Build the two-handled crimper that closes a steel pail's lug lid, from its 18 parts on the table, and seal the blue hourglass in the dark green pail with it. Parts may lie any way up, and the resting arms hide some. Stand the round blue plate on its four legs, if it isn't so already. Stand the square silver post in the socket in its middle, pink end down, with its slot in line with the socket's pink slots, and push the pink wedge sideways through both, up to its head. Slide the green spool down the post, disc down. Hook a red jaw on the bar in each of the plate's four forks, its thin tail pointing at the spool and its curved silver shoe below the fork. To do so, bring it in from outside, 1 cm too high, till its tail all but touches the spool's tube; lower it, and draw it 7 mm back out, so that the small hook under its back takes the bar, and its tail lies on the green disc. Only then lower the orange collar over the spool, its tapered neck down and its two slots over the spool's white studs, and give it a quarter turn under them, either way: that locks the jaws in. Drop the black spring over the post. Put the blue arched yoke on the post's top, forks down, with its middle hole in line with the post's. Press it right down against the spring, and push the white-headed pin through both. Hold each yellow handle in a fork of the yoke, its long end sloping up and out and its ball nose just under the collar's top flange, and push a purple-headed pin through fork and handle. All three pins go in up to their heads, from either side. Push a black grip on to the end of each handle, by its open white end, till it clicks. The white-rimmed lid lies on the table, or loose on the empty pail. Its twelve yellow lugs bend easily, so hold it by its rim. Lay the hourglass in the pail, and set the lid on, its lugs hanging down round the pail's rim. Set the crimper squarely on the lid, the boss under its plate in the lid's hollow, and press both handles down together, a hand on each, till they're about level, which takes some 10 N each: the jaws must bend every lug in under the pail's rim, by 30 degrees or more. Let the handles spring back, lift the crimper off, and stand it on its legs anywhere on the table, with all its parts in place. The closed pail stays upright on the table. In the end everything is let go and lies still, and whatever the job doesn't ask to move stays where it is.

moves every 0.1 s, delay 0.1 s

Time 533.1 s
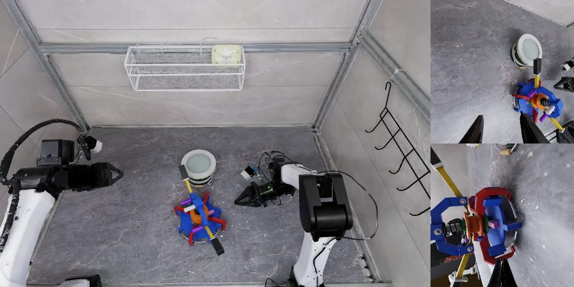C550 R521703354413548488546588514000 L424661356541574554589455493040

R512472501500500500540
R513468498500500500531
R508475494499499500521
R503482492499499500506
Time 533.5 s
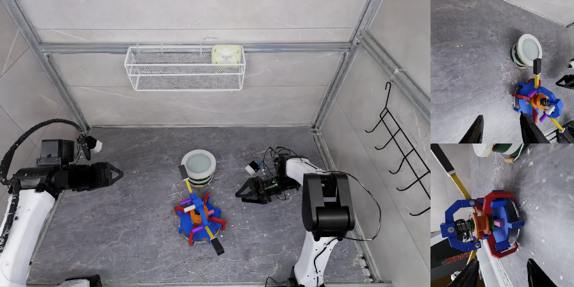C550 R525697356413548489547588513056 L424661356541574554589455493040

R500488492
R499491494
R499491496
R499491497
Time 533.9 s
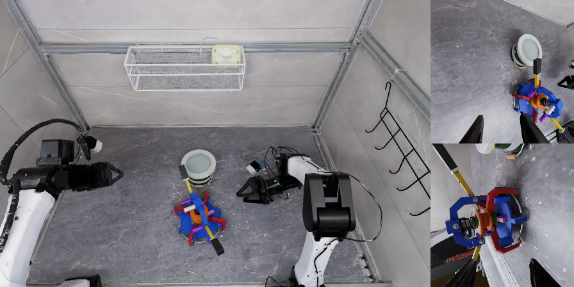C550 R525696355413548487547588511059 L424661356541574554589455493040

R499492497
R499495498
hold
hold
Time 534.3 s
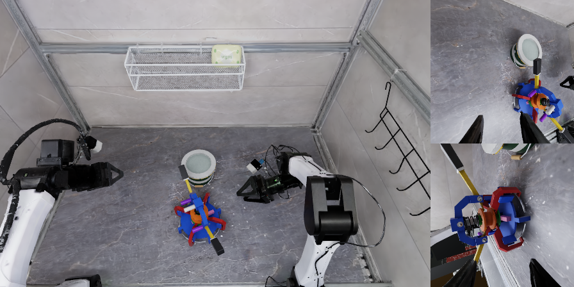C550 R525693355413548488547588513059 L424661356541574554589455493040

hold
hold
hold
hold
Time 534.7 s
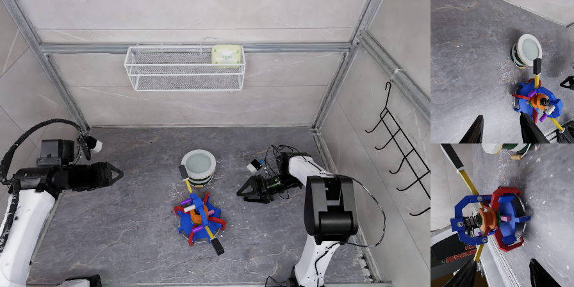C550 R525693355413548488547588513059 L424661356541574554589455493040

hold
hold
hold
hold
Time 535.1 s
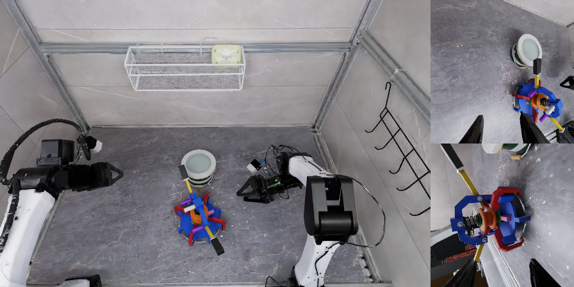C550 R525693355413548488547588513059 L424661356541574554589455493040

hold
hold
hold
hold
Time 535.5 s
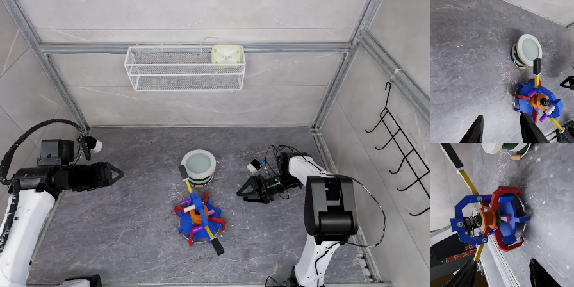C550 R525693355413548488547588513059 L424661356541574554589455493040

done
